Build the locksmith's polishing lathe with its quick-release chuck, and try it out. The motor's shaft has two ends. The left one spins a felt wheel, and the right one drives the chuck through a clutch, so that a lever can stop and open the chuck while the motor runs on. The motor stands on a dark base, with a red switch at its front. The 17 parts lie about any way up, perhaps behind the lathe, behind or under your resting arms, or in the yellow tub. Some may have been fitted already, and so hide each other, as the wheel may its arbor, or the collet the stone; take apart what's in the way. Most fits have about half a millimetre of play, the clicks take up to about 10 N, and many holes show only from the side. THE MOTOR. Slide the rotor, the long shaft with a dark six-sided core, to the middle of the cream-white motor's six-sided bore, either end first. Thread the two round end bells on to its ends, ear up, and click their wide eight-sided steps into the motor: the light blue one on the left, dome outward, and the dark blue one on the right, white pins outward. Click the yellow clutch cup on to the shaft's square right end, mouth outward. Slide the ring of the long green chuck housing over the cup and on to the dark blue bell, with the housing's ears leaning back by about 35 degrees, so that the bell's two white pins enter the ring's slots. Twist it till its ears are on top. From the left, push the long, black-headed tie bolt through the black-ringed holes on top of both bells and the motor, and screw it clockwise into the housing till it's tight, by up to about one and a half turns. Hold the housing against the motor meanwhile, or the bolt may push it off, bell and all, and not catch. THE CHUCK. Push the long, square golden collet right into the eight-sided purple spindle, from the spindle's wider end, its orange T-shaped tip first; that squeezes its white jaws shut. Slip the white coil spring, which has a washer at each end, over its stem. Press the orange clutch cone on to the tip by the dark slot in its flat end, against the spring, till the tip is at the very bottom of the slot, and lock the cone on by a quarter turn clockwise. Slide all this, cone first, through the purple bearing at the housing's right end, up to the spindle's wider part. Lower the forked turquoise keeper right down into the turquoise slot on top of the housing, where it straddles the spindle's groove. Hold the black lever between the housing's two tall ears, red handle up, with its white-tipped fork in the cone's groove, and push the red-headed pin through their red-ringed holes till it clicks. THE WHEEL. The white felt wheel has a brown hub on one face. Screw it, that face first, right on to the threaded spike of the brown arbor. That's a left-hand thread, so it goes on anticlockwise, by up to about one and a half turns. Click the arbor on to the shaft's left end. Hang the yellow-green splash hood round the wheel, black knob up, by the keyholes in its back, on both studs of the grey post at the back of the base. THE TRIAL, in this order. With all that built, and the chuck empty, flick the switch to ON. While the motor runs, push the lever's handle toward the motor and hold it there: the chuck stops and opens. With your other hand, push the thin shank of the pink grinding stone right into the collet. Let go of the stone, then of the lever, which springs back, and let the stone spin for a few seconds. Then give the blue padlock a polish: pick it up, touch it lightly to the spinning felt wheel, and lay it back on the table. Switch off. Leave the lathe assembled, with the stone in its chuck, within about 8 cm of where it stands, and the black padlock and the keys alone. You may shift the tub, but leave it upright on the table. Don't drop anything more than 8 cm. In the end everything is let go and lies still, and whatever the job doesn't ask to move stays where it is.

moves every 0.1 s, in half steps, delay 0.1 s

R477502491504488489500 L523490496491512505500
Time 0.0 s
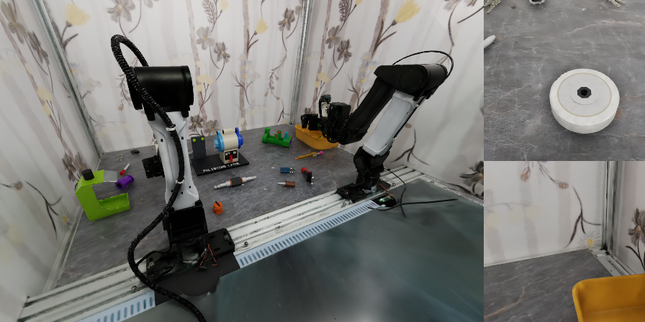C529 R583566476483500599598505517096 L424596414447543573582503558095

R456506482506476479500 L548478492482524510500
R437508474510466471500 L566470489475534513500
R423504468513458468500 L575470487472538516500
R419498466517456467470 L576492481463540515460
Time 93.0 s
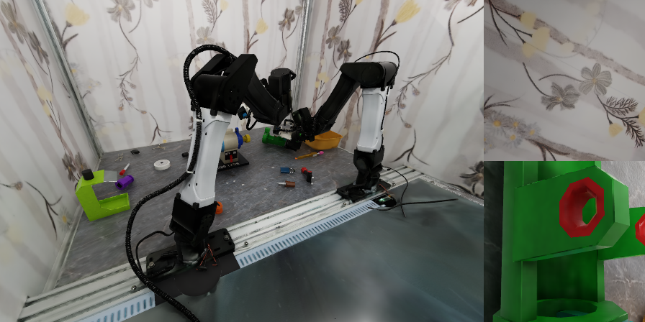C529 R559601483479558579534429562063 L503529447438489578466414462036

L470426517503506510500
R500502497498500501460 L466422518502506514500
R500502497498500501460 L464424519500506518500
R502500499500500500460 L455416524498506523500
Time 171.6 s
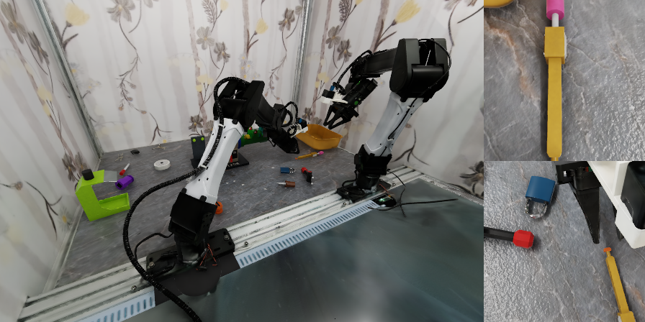C529 R584565435439578492485499599032 L565600446570567526532503405026

L524544516496496501500
L520538512497496503500
L519526513
L519518513
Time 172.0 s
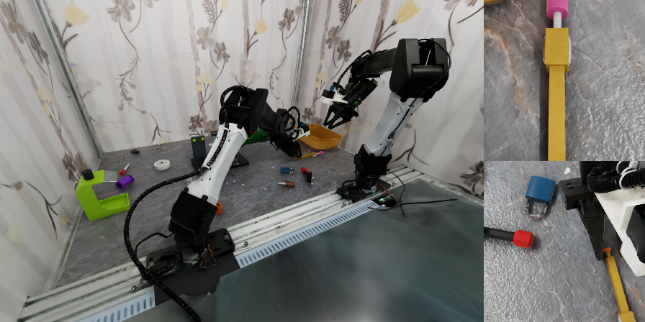C529 R584565435439578492485499599032 L569606448570567524532501405026

L516518510
L512520508
L511522509
L509522511
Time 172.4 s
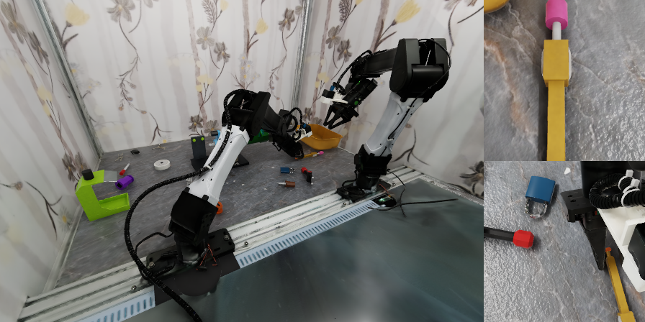C529 R584565435439578492485499599032 L572606449570567525532501405026

L509522511
L506520508
L504516505
L500512503
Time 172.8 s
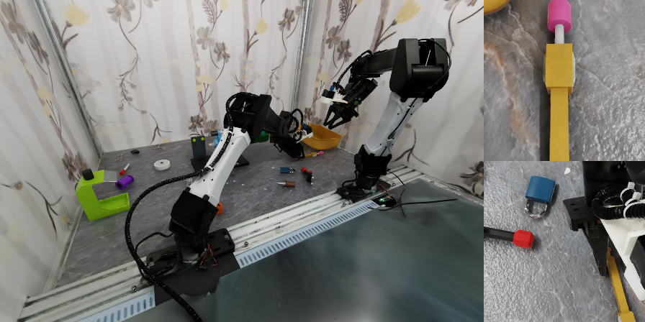C529 R584565435439578492485499599032 L573608449570567525532501405026

L500510503
L500512503
L500510503
L500510503
L500510503
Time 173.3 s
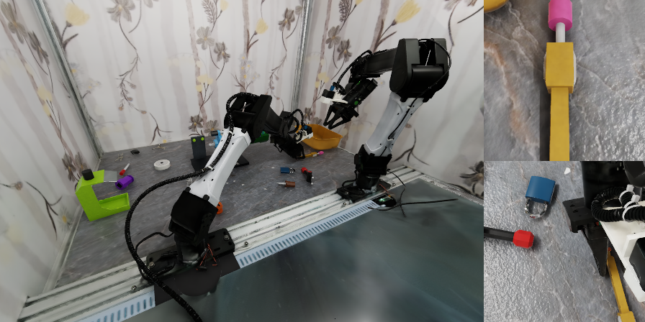C529 R584565435439578492485499599032 L573608450570567525533502406026

L500508503
hold
hold
hold
L500500503500500500473
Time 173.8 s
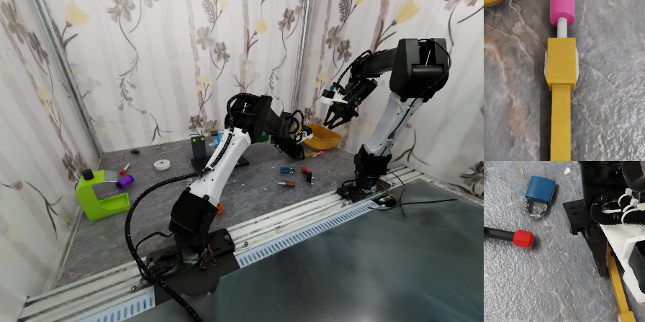C529 R584565435439578492485499599032 L573609450569568526534502406026

L500500500500500500473
L500500500500500500490
L499500498499500498491
L499500498499500498491
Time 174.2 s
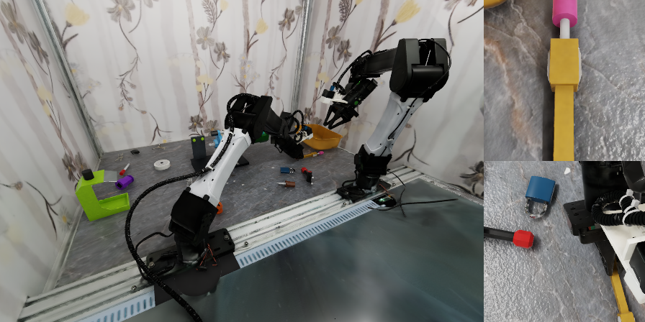C529 R584565435439578492485499599032 L573609450569568526534502406010

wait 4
L488474492507502502491
L477446485514502504491
L472434482515500506491
L454426479529502510491
L441418479545502510491
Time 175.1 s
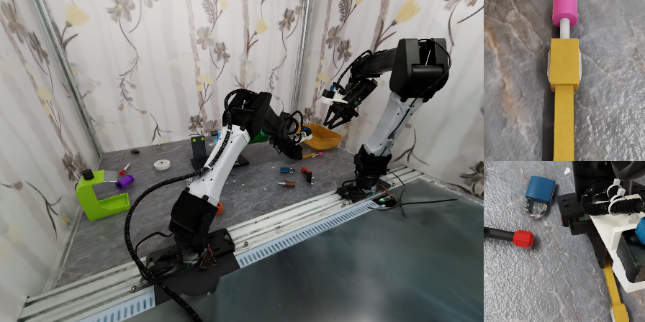C529 R584565435439578492485499599032 L569609446567569527534504406010

L432410478557504509491
L431402490567504509491
L433396501573504507491
L434392505576504504491
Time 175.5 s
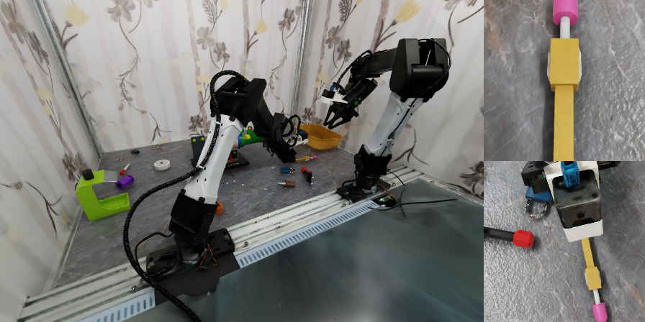C529 R584565435439578492485499599032 L557607437562569537529523407010

R471498496493500501500 L441392507573506504491
R441494492487500503500 L448394510572506502491
R428492492484500503500 L459400513564504502491
R422490494481504503500 L459404511562504503491
